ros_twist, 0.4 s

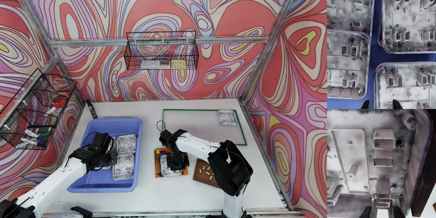R 226 -95 45, -15 -1 -99, 6 -100 0, 21. L 267 228 102, 42 -3 -90, 9 -99 7, 24. Camera -100 -44 873, 66 1 -75, -1 -100 -3

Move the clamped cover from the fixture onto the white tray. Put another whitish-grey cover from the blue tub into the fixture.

right_twist: {linear: {x: -0.001, y: 0.024, z: 0.054}, angular: {x: 0.07, y: -0.34, z: 0.96}}
right_gripper: {position: 0.053}
left_twist: {linear: {x: 0.000, y: 0.000, z: 0.000}, angular: {x: 0.00, y: 0.00, z: 0.00}}
left_gripper: {position: 0.024}
